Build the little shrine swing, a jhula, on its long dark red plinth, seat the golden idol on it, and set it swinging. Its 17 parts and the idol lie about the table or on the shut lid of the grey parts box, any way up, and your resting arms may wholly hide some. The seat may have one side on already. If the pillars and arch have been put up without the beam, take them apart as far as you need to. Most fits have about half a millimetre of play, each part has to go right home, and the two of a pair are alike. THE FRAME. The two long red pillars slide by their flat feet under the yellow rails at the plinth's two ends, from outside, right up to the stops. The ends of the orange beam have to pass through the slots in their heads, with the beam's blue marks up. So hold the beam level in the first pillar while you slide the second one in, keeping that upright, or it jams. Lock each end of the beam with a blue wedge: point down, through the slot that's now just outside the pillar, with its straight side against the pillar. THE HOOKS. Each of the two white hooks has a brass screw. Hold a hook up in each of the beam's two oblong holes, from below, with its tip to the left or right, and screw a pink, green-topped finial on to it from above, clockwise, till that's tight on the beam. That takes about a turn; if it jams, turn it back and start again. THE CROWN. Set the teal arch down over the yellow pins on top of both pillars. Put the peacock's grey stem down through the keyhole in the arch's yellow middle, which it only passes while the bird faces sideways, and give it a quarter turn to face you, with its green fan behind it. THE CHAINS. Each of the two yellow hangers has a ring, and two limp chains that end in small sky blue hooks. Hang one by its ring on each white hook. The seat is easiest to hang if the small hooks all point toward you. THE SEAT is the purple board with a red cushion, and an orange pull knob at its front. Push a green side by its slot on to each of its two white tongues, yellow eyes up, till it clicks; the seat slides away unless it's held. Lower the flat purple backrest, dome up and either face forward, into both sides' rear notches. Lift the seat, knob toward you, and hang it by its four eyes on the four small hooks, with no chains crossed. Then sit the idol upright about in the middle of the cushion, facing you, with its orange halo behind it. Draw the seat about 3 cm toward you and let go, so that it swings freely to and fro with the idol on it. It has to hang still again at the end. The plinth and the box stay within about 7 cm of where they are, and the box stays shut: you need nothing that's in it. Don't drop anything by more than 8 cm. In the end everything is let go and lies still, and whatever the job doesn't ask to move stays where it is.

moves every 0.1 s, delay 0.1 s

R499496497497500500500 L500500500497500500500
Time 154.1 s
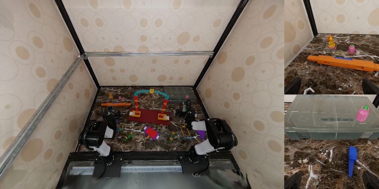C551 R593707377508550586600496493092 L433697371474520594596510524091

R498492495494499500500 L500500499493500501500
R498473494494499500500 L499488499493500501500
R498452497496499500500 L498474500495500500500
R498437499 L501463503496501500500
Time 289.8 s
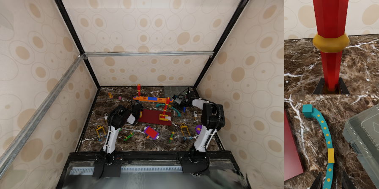C551 R578711389448576538553494585025 L494707401513520597599501486018

L501491505503500498490
L502491504503500498490
L502491503
L502493501
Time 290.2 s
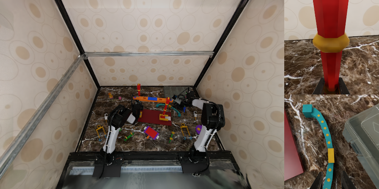C551 R578711389448576538553494585025 L494706403513519597599501487018

L501495500
L501495500
L501495500
L501495500
L501496500
L501496500
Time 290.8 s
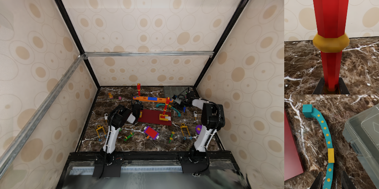C551 R578711389448576538553494585025 L494706403513518597599500487018

L501498500
hold
hold
hold
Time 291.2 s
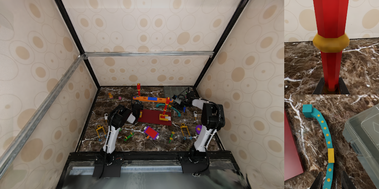C551 R578711389448576538553494585025 L494705403513518598599500487018

hold
L500503499498500501490
L500505499496500501490
L500508499496501502490
L500511499495500502490
L500510499496500501490
L499508500498500501490
L500506501499500500490
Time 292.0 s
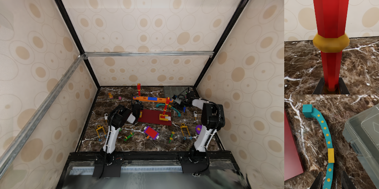C551 R578711389448576538553494585025 L494706403513519597599500486018

L500508501
L499510501
L499509501
L499507501
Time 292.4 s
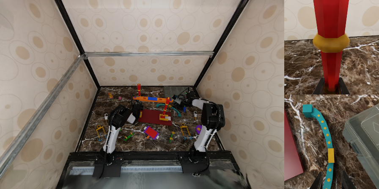C551 R578711389448576538553494585025 L495707403514519597599500486018

L499506500
L499506500498500501490
L499506500
L499506500
L499506500
L499506500
L499506500
L499506500
L499506500
L499506499
L499506499
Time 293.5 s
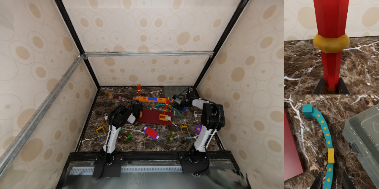C551 R578711389448576538553494585025 L495707403514519597599500486018

L499506499
L499506499
L499506499
L499505499
L499505499
L500500500500500500490
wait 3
L500500500500500500527
L500500500500500500527
L500500500500500500518
L501497500
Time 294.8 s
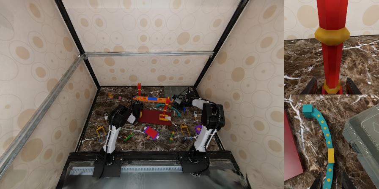C551 R578711389448576538553494585025 L494708403513520597599501486043

L502488501503500498500
L502481502504500498500
L502482503503500498500
L502483504503500499500
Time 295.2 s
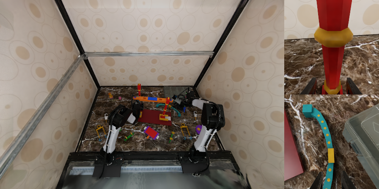C551 R578711389448576538553494585025 L494708403513520597599501486043

L501483505502499499500
L501483506
L500482506
L500481506503499499500
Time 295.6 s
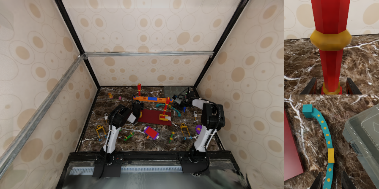C551 R578711389448576538553494585025 L495708404513521597599501486043

L500481504503499499500
L500481503504499498500
L500481502504499498500
L500481502504499498500
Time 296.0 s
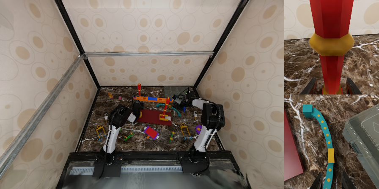C551 R578711389448576538553494585025 L495708405513521597599501486043

L500481502504499498500
L500481502504499498500
L500481502504499498500
L500483502504499498500
L500489502
L500495501
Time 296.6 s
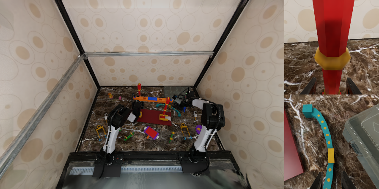C551 R578711389448576538553494585026 L495704405513518598599500487043

hold
hold
hold
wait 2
L501500500500500500489
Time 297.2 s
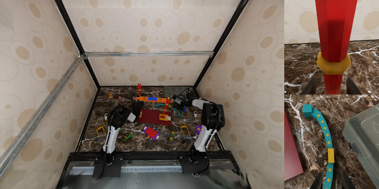C551 R578711389448576538553494585026 L495703406512518598599500488041

L500501500500500500489
L500501500500500500484
L501501500500500500490
L501501500499500501488
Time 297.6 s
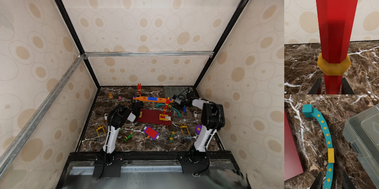C551 R578711389448576538553494585026 L495703406512517598599500488021

L500501499499500501493
L500502499
hold
L500502499499500501489
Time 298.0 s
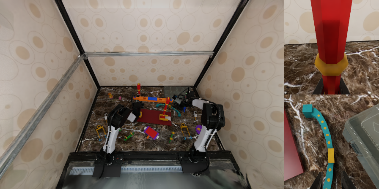C551 R578711389448576538553494585026 L495703406512517598599500488018

L500502500499500500489
L500502500499500500490
hold
hold
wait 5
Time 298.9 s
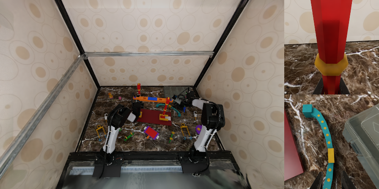C551 R578711389448576538553494585026 L495703406512518598599500488018

hold
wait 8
R503493494505497498500 L501500496499504501490
R505487488509495496500 L501500493498507501490
R509480466514492493520 L495492493500508500490
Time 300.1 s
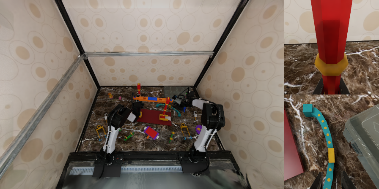C551 R578712385448577538551492586030 L495703405514519597599500486018

R513471450518490491520 L487484494503509499490
R514472439521488488525 L473483498504507499490
R513479436522487486515 L462482501506505499490
R506493441520487482508 L456482501507504500490
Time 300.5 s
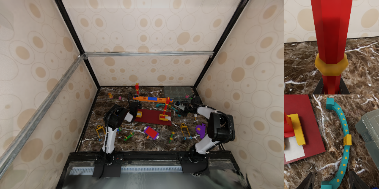C551 R582705367451574545542475587059 L487703404518522596598498482018

R502502446519487477500 L455481500507503500490
R489496469522487472500 L458478490508503500490
R477488486525486469500 L461475482508503500490
R465474500530486472500 L469472471509502501490
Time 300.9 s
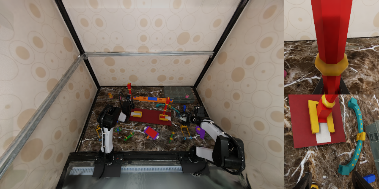C551 R576703351459574553519450585059 L471703402516524596599498484018

R463467503532490476500 L476468465509502501490
R462459499535493482500 L489467461511501500490
R462452496537495487500 L496466459512499499490
R465445490537498495500 L504469462512499498490
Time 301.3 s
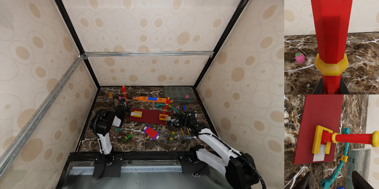C551 R556691345459560568488422561059 L463701387514526595599499485018

R468440486537500502500 L509472465512499498490
R469435482535500510500 L516470475514499497490
R470431479533499516500 L517470483515498496490
R466422497530499519500 L517479491512499497490
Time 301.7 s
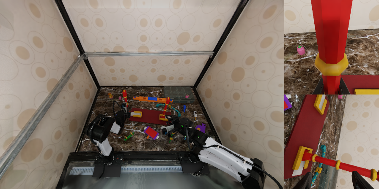C551 R543677336447537576485407534059 L468700378516525596599500484018

R461414513528500521500 L514490494510499498490
R457420536525501518500 L508493498508498499490
R452423547525500516500 L504496499506499499490
R453434553525500515500 L500491500506499498490
